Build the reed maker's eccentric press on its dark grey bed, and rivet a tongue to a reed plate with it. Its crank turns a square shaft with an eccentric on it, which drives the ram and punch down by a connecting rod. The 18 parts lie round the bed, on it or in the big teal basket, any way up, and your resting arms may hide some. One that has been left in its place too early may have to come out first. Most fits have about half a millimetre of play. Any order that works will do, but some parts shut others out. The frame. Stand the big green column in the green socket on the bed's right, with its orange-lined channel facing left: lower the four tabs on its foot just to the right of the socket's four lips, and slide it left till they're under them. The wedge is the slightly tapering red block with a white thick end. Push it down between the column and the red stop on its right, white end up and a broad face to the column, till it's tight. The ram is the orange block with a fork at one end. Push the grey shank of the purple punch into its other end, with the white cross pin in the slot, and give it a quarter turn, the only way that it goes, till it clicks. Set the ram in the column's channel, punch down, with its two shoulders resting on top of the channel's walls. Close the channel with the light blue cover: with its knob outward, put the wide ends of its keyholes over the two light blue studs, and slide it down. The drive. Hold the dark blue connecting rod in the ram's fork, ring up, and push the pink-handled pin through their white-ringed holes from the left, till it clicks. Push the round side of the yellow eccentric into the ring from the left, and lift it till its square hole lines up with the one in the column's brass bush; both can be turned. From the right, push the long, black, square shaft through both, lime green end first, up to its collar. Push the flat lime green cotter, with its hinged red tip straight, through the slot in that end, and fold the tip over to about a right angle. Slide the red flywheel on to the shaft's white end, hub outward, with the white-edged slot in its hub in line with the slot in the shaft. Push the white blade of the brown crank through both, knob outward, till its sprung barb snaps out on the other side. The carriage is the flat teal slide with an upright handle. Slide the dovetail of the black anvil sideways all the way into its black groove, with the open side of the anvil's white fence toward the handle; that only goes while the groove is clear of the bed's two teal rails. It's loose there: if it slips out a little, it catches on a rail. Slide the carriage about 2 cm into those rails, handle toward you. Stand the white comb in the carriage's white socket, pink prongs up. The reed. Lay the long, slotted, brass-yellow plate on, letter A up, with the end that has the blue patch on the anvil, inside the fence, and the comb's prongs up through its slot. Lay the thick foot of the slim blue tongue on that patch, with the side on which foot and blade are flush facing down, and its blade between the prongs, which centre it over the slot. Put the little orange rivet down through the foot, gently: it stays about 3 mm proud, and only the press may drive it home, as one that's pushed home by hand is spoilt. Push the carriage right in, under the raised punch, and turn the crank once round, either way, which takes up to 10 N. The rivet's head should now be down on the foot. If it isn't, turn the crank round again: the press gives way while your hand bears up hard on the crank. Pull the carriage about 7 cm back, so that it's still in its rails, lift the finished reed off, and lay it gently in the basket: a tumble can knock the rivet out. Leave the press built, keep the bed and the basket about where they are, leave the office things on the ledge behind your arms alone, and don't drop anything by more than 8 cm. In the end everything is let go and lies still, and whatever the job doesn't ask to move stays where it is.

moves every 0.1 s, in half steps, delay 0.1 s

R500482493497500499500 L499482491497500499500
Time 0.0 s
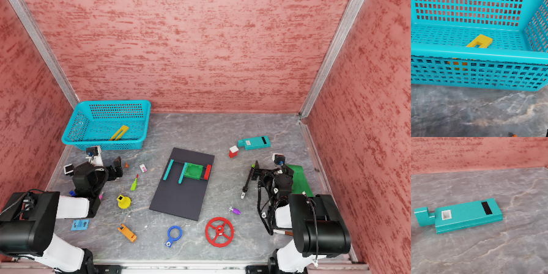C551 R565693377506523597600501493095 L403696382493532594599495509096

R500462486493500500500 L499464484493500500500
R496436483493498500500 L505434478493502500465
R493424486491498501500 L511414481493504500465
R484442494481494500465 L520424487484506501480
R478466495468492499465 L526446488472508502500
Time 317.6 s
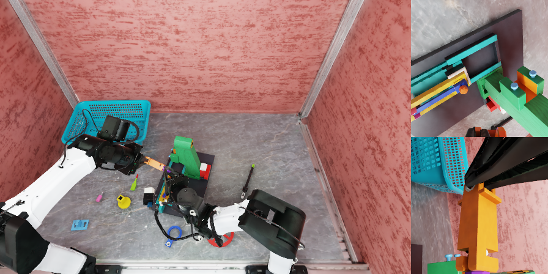C551 R467675357448504586514402514016 L448674365536585538541449576006

R498500489508490490490 L504508481489502498496
R496502491508490490490 L503508479489502498496
R496502491506490491490 L502508482492500498496
R494502492506490491490 L501508483490500499496
R493502493504490492490 L499506484492500498496
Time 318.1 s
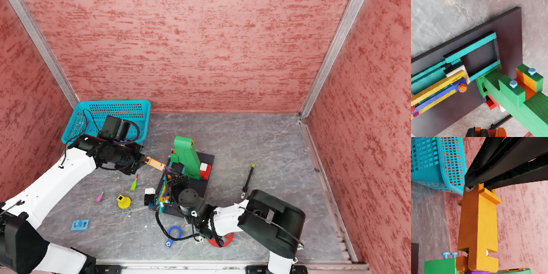C551 R467675356448503585512401511015 L449674364536585538541449576006

R493502493501492494490 L500506486492500498496
R494500494501494494490 L499504488494500499496
R494500494499494496490 L499504488494500499496
R494500494499496496490 L501504490494500499496
R494500494 L501504490
R494500494 L501504490
R494500494 L501504490
R494500494 L501504490
R494500494 L501504490
R494500494 L501504490
R495500496 L501504490
R497502495499498498490 L501504490
R499502496497498499490 L501504490
R499502496497498499514 L501504490
R498502497497498499512 L501504490
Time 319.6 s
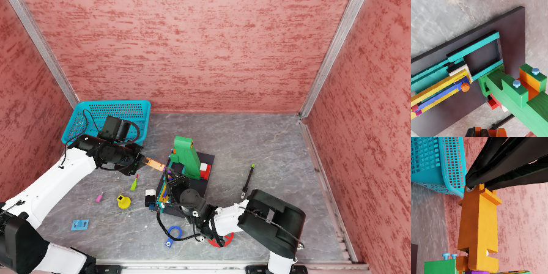C551 R467675356446503584511401510016 L448674364536586536540450577006

R498502497498500501510 L502502492
R505500504494506506500 L499498506
R505500504492506510500 L501496509
R506500506491506511500 L502496511
R513498498491506511500 L502494511506502498496
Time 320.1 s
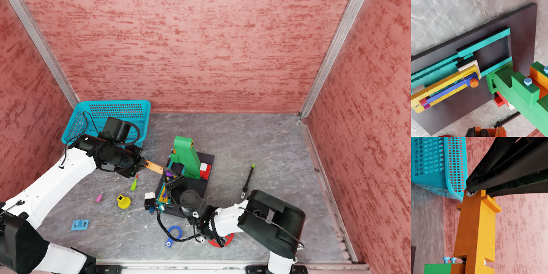C551 R466675355443503582506400508026 L448675361536587533540454579006

R519498490491508511500 L502496511506502498496
R526498481491508511500 L502494511506502498496
R533496481491510511500 L503492515509502499496
R535494484491512511500 L501490523512500499496
R529496493491512511500 L495490529514498503496
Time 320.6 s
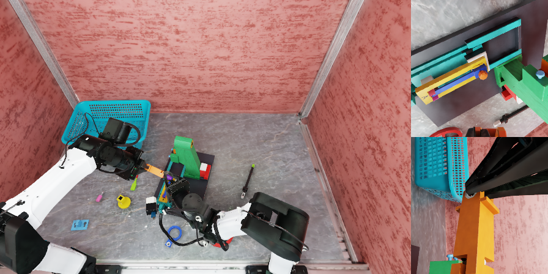C551 R468675351441503581505400508027 L450676358539588527542457580006

R526498492491512511500 L488492532515494504496
R527500494491514511500 L483494533514492507496
R537504497489518509500 L477498530511490509496
R542506499488520508500 L471502524509490511496
R546506501488520508500 L473504518506490513496
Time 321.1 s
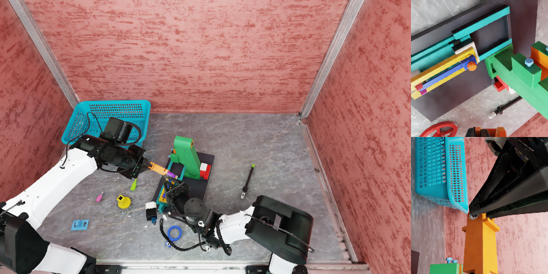C551 R467674346438501578507400507027 L452674360543585530542452577006

R543508507488520508500 L476504514505492511496
R540510514487522506500 L479504509503492508496
R537512516487522506500 L487504506502496506496
R537512519487522506500 L492502503
R537514519487522506500
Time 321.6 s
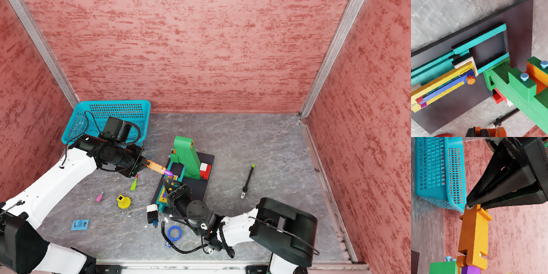C551 R468673345437501578507401507027 L449675362537587534542452577006

R535514517487522506500
R534514518489522505500
R527512516491518504500
R520512513492514503500
R515508509494510502500
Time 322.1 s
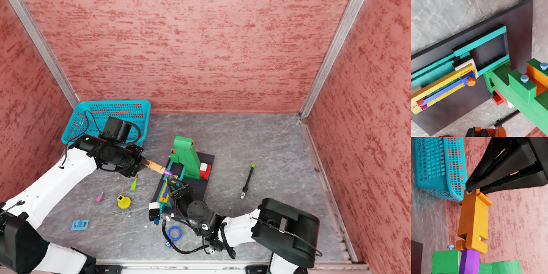C551 R471674346443503582510401510027 L449675362537587534542452577006

R509504506497506499500
R504500502
hold
hold
hold
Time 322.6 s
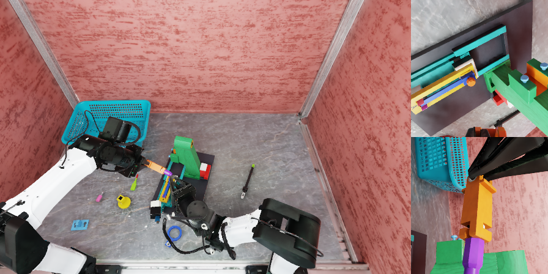C551 R472675347445504584511401512027 L449675362537587534542452577006

hold
R501490490490498499500 L495498511511506509496
R505482482478496500500 L488498522524512518496
R506466477469496501500 L483496533535516527496
R505460478466494503500 L482494541541520533496
R501464490464492500500 L484488544548520536496
R504474499460492498500 L488480547550522536496
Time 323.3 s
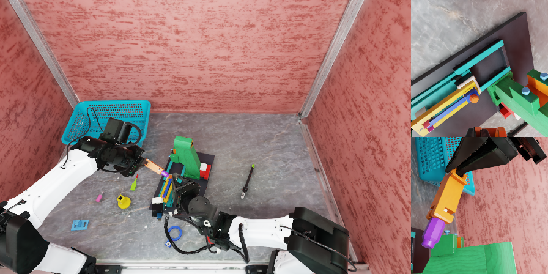C551 R475665344444512582515404524027 L446677366529586541555450566006

R504476517456490495500 L491478544553524537496
R507470532455490496500 L493472548555522536496
R506466546456490498500 L495470547554522534496
R504466550456488498500 L498468547554520531496
R499482534465488497500 L499466542545514525496
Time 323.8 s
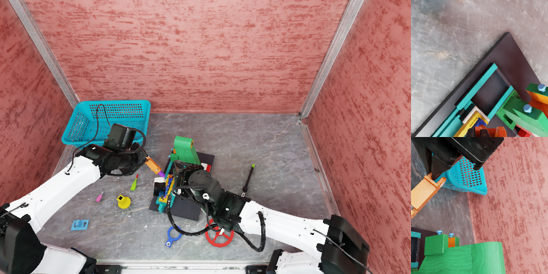C551 R478654352442528577517412545027 L445678371520580556575451544006

R494488538465486497500 L501464538544512523496
R490500547462486497500 L504460538545512521496
R490498554465486497500 L504464536542512520496
R497490564464488500500 L504464536543512522496
R496492563463486503500 L507460536545512521496
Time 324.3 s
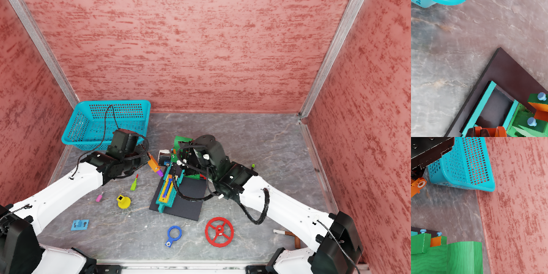C551 R480647364440540570517421559027 L445679375516573567585456529006

R494492567462486504500 L509460535545512521496
R497508569459486503500 L510458537547512520496
R497520569457484504500 L513454537549512520496
R499528560457484504500 L512452536547512520496
R501546557457486504500 L513452534547512520496
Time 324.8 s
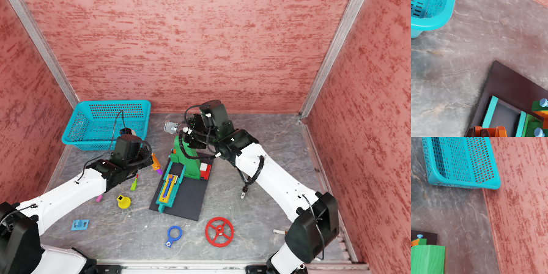C551 R483643381437550560518435573027 L447681378514564576593465512006

R501558552456486505500 L514452536548512519496
R499562546458486506500 L515458533545510518496
R504570546458488506500 L520462534548512521496
R504572538463488505500 L521462536548512521496
R502558525470490505500 L519466533543510517496
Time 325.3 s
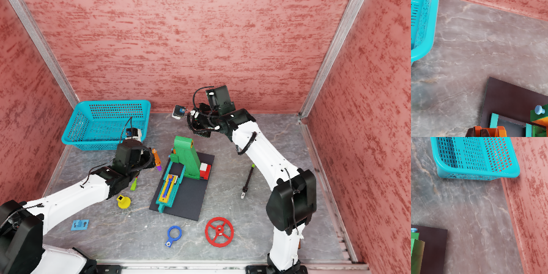C551 R485653393435560547517452586027 L449680382516551585597476496006

R497540509477490505500 L522466533547510520496
R492522498484492505500 L526464533550512522496
R491508497492492506500 L533468528548510521496
R490508499493494504500 L536468522542508516496
R493508500493494504500 L533458517538504511496
